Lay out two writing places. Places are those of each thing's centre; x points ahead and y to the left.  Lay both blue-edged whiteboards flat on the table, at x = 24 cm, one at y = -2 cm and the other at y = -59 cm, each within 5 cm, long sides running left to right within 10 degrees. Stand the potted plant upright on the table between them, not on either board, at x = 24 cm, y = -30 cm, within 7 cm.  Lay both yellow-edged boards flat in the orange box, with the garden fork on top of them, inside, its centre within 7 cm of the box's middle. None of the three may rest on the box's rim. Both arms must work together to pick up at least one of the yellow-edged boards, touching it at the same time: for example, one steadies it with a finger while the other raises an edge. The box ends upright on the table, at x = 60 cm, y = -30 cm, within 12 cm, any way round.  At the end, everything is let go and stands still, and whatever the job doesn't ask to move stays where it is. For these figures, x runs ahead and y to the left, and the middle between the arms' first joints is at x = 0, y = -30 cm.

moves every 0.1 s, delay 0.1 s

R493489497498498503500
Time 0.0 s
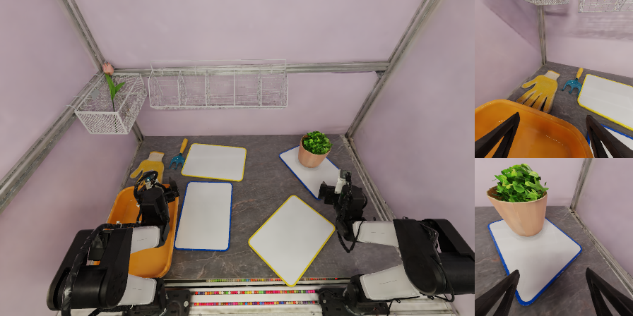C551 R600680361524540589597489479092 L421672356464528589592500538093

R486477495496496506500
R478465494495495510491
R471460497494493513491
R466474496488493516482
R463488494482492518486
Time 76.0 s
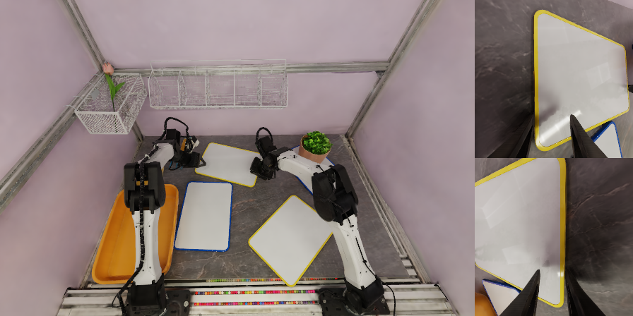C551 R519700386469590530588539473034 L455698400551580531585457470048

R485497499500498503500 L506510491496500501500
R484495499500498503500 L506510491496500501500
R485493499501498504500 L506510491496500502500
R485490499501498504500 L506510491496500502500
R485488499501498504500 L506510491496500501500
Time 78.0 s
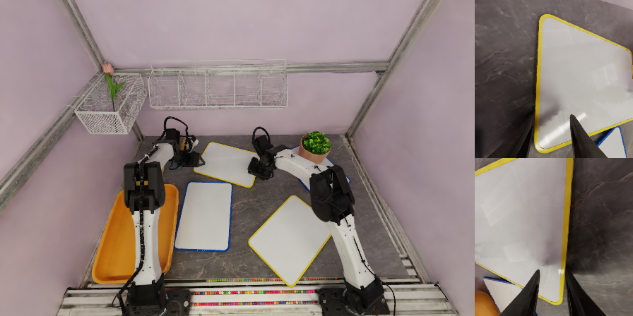C551 R517698385470591527588537472034 L453698401549580534587460470048

R496491505504499503500 L511510484493501499500
R497492505503500502500 L511510484492501499500
R497492504503500502500 L512510484492501499500
R498493503 L512510484492501498500
R498493503 L512509484493501498500
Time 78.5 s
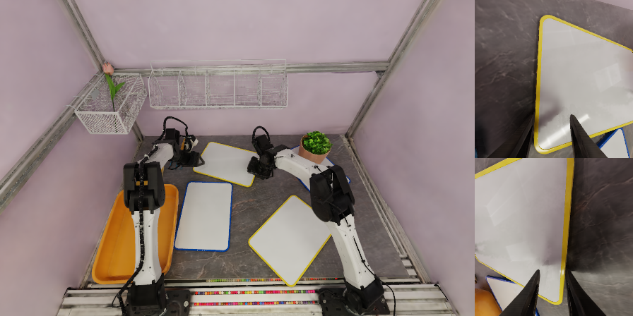C551 R516698385469591527588538472034 L453698402548580535587461470048

R498493503 L512509484493501498500
R498494503 L512509484493501498500
R498494503 L512509484492501498500
R498494503 L512509484492501498500
R498494503 L512509484492501498500
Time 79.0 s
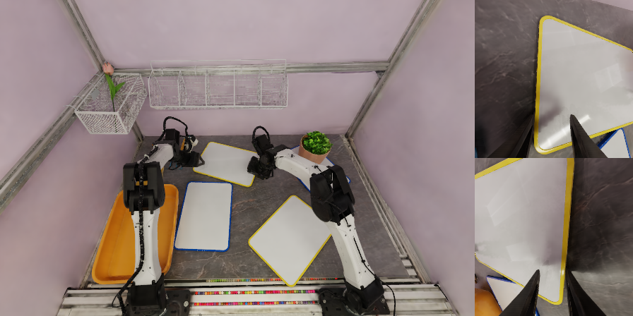C551 R516698385469591527588539473035 L453698402548580535587461470048

R498494503 L512509484492501498500
R498494503 L512509484492501498500
R498494503 L512509484492501498500
R496493504503500503500 L512509484492501498500
R494492504503500504500 L512509484492501498500
R493491505504500506500 L512509485492501498500
R491490505504500509500 L512509484492501498500
R490487505505500511500 L512509484492502498500
R489485506505499514500 L512509484492501498500
R488482506506499516500 L512509484492501498500
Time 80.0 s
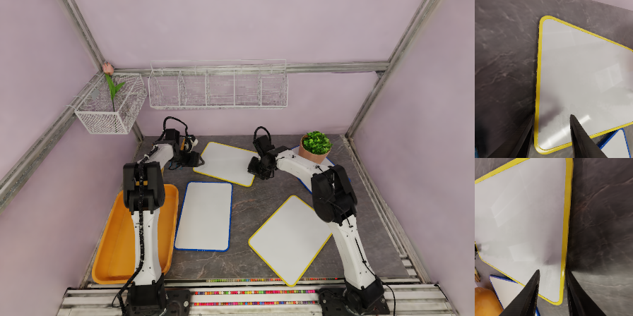C551 R516698385465589530586543473035 L453698402548580536587461470048

R487480506507499519500 L512509484492502498500
R487478505507499520500 L512509484492502498500
R486476505507498521500 L513509484492502498500
R486474505508498522500 L513509484492502498500
R486473505508497523500 L513509484491502498500
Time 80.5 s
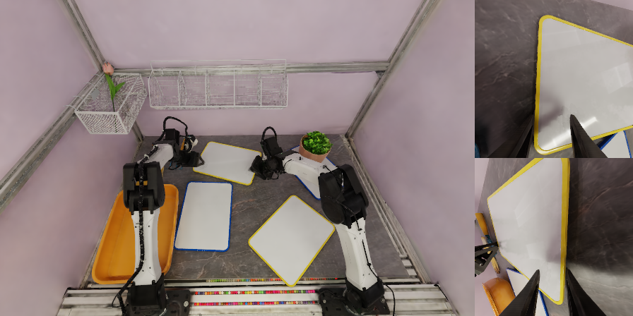C551 R516693386451580536577559474035 L452698402547581536588462470048

R486472503508497523500 L514509483491502497500
R486472503508497523500 L514509483491502497500
R488474501507497523500 L515509483491502496500
R494480500505499520500 L515509483491502496500
R504491500502501516500 L515509483492502496500
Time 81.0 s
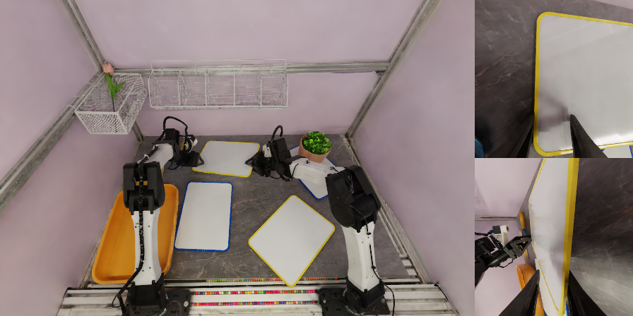C551 R509680387427555541555583488035 L452699402546581536588463471048

R512501501499504513500 L515509483492502496500
R514501502499504514500 L514509483492503497500
R514500503500504514500 L514509483492503497500
R515499505500505513500 L513509484492503497500
R515499506500505511500 L513509484492503498500
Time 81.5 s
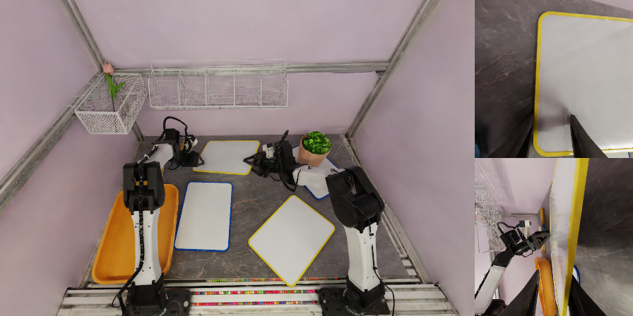C551 R508677385416536541536593491035 L453698402548580535587461471048

R515502508499506508500 L512509485493502499500
R515506508499506505500 L510510485493502499500
R515510508498506502500 L509510486493502500500
R515514508497506499500 L509511486493502501500
R515518508495507498500 L508511486493502501500
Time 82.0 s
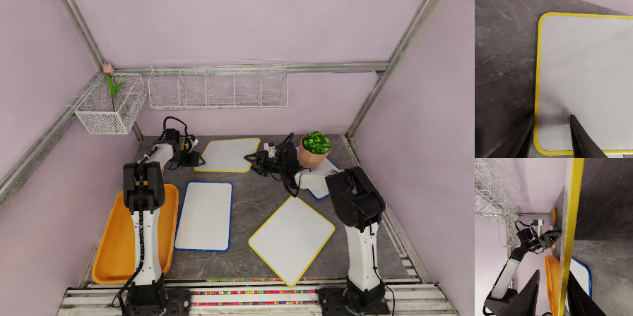C551 R508672385412525541526597496035 L454698402550579535586458472048

R516520508494507497500 L507512486493502502500
R516522508494507496500 L507512486494502502500
R515522508494507496500 L507512486494502502500
R513520507495506496500 L506512486494502502500
R509517506496505497500 L505511487494502502500
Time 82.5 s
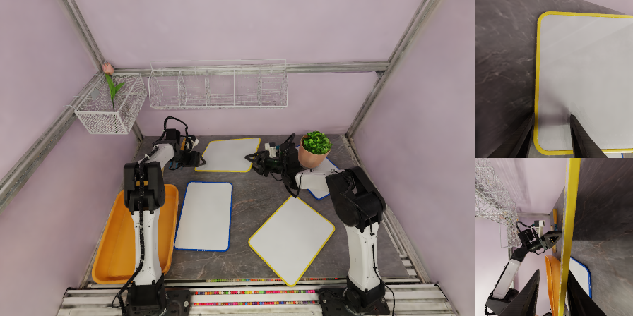C551 R510673386414526543526596494035 L455698401551579534586457471048

R506514504497504497500 L503511488494502502500
R504512502497502498500 L501510488495501503500
R502510500498501498500 L499510489495501503500
R501509500 L499510489495501502500
R501508499 L499509489495500502500
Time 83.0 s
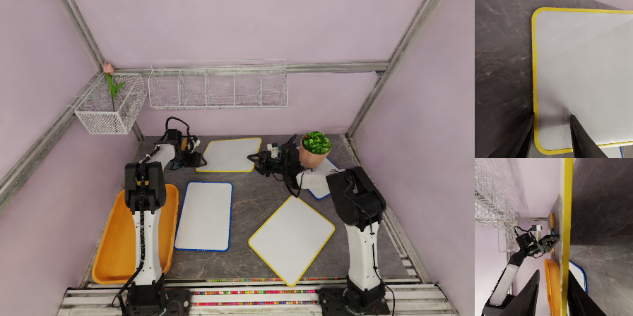C551 R511675388415528546527596492035 L456698401551579533585458470048

R500507499 L499509490494500502500
R500505499 L499509490494499502500
R500503499 L499509490494499501500
R500502499 L499509490494499501500
L499509490494499501500
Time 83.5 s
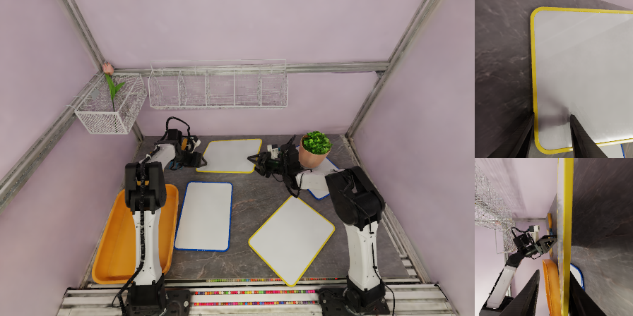C551 R512676388416529546528596490035 L456698401550580533586459469048

L499509490494499501500
L499509490494499501500
R500502499500500501489 L499509490494499501500
R501504499500500501489 L499509490494499501500
R502507499500500501483 L499509490494499501500
